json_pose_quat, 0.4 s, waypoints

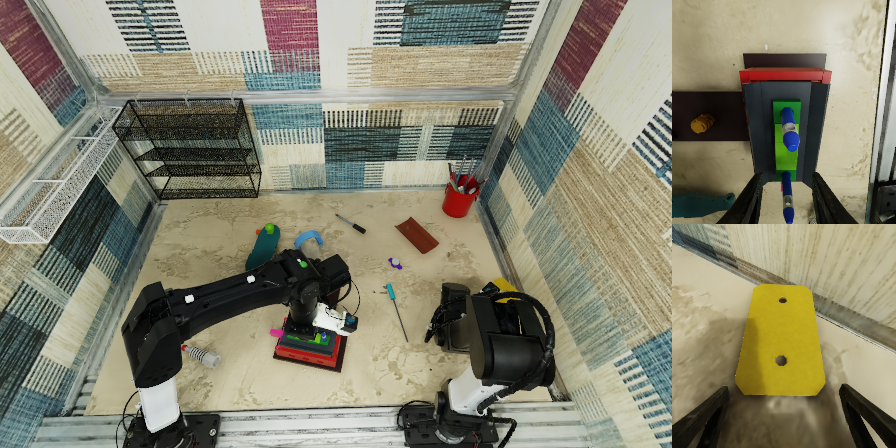R 258 -450 20, 44 -71 -55, -83 -55 5, 92. L 189 8 118, -2 3 -100, -97 22 3, 39. Camera -122 -65 881, 63 0 -77, -3 -100 -2
{"right": {"position": [0.258, -0.450, 0.020], "rotation": [0.243, 0.782, -0.407, 0.406], "gripper": 0.092}, "left": {"position": [0.189, 0.008, 0.118], "rotation": [0.003, -0.622, 0.782, 0.019], "gripper": 0.039}}

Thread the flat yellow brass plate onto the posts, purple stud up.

{"right": {"position": [0.269, -0.457, 0.034], "rotation": [0.240, 0.758, -0.418, 0.439], "gripper": 0.093}, "left": {"position": [0.188, 0.008, 0.118], "rotation": [0.003, -0.621, 0.784, 0.019]}}
